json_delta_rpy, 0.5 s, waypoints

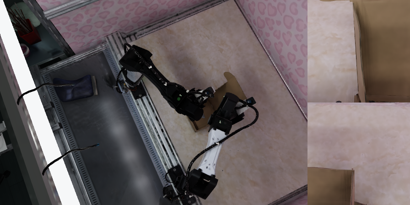R 384 -87 211, 77 -2 -64, 0 -100 3, 15. L 287 47 154, 87 10 -48, 7 -100 -7, 24. Camera -79 -133 1386, 9 20 -98, 91 -42 0

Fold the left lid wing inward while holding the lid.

{"right": {"position": {"x": -0.2, "y": 2.2, "z": 10.9}, "rotation": {"roll": 0.9, "pitch": -1.8, "yaw": 0.0}, "grip": 0.40}, "left": {"position": {"x": 29.6, "y": 0.7, "z": -19.4}, "rotation": {"roll": -0.6, "pitch": -2.2, "yaw": -0.4}, "grip": 0.41}}
